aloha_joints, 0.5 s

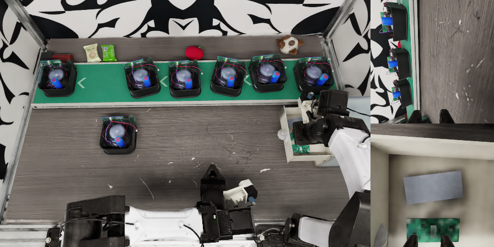R joints -12 80 51 -41 -3 -15, 295 -360 90, 33 -2 -94, 5 -100 4, 19. L joints -85 116 73 -30 -61 16, 179 -83 96, 89 -6 -45, -46 -3 -89, 16. Camera -17 -20 881, 41 2 -91, -1 -100 -2
[-1.488, 2.016, 1.273, -0.523, -1.073, 0.278, 0.19, -0.211, 1.394, 0.884, -0.715, -0.053, -0.269, 0.22]

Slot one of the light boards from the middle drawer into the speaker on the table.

[-1.488, 2.016, 1.273, -0.523, -1.073, 0.278, 0.19, -0.217, 1.423, 0.866, -0.678, -0.061, -0.290, 0.23]
